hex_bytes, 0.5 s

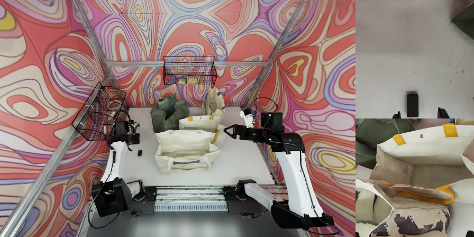R 275 545 359, -54 62 57, 83 50 25, 92. L -289 725 422, -3 85 53, 100 0 6, 29. Camera 893, -1 77 63, 100 1 0

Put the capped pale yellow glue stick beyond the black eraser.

800800800800800800000BFD8204EC7F08F07F4B5C
